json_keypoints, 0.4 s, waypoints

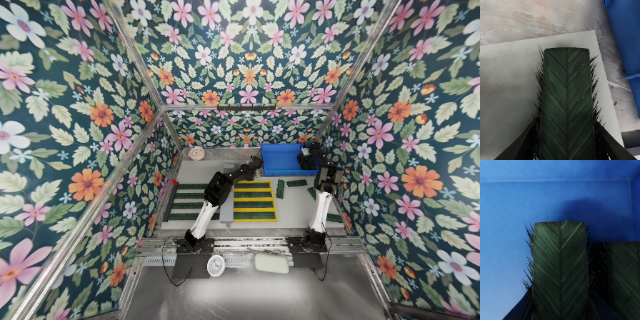R 570 -440 26, 49 2 -87, 1 -100 -2, 38. L 471 -25 34, 59 -8 -80, -14 -99 -1, 57. Camera -119 63 898, 63 0 -77, -1 -100 0
{"right": {"points": [511.7, -442.0, 131.2, 569.8, -410.7, 26.8, 570.2, -469.0, 25.9]}, "left": {"points": [400.6, -16.0, 130.3, 466.1, -63.3, 33.5, 476.9, 13.2, 34.2]}}

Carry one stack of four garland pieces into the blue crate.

{"right": {"points": [513.9, -442.7, 123.7, 574.5, -419.9, 20.2, 574.4, -464.1, 19.9]}, "left": {"points": [400.5, -14.8, 172.1, 466.1, -62.2, 75.2, 477.1, 15.4, 76.4]}}
